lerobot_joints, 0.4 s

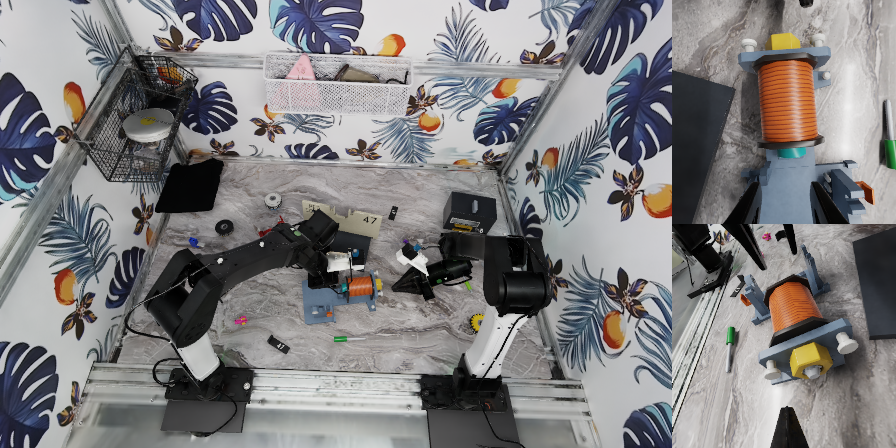R joints 1 111 57 -58 -61 -87, 249 -154 64, -19 87 -45, 91 -2 -42, 0. L joints -41 99 68 -39 19 40, 254 14 96, 3 -46 -89, -100 -9 1, 33. Camera -144 17 936, 56 0 -83, 3 -100 2
{"right_j1.pos": 0.9, "right_j2.pos": 111.2, "right_j3.pos": 57.3, "right_j4.pos": -57.8, "right_j5.pos": -60.8, "right_j6.pos": -86.6, "right_grip.pos": 0, "left_j1.pos": -41.0, "left_j2.pos": 98.7, "left_j3.pos": 67.8, "left_j4.pos": -39.0, "left_j5.pos": 19.1, "left_j6.pos": 40.3, "left_grip.pos": 36}

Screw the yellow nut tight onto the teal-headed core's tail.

{"right_j1.pos": 0.9, "right_j2.pos": 111.2, "right_j3.pos": 57.2, "right_j4.pos": -57.3, "right_j5.pos": -61.0, "right_j6.pos": -86.5, "right_grip.pos": 0, "left_j1.pos": -41.2, "left_j2.pos": 98.7, "left_j3.pos": 67.8, "left_j4.pos": -39.0, "left_j5.pos": 17.8, "left_j6.pos": 40.3, "left_grip.pos": 35}
